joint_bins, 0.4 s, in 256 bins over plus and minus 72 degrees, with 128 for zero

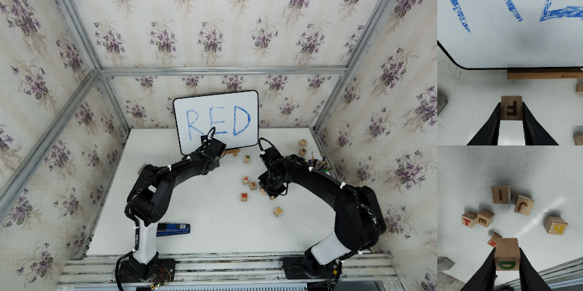R joints 23 92 65 -54 -3 79, 279 -165 94, 14 12 -98, -79 -58 -19, 29. L joints -35 114 81 -23 -25 -35, 446 89 96, 66 9 -74, 15 -99 2, 29. Camera -133 50 875, 65 -2 -76, -2 -100 1

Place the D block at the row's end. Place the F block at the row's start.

130 141 144 114 129 53 49 143 113 117 112 170 200 49
